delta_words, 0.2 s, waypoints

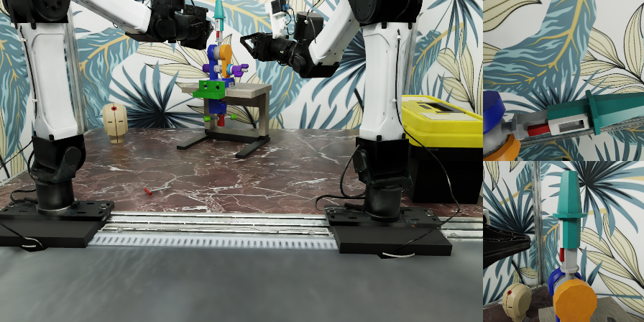R 22 32 1086, -75 -20 63, 64 1 77, 44. L -86 -2 1110, 42 -1 91, 15 -99 -8, 0. Camera 354, 0 32 95, 100 0 0

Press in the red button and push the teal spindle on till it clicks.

R up 1 away 1 tipaway 0 close 1 L right 5 down 23 away 14 tipnear 4 cw 1 tipright 9
